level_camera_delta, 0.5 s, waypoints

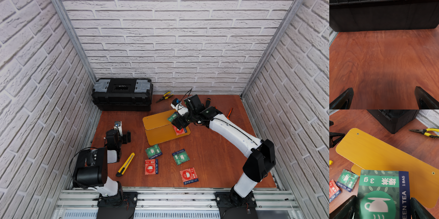R 77 713 485, -47 77 43, 69 2 73, 77. L -283 873 489, -8 51 86, 100 7 5, 89. Camera 931, 0 79 61, 100 0 0

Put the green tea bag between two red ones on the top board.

R515509571502546498495 L500500500
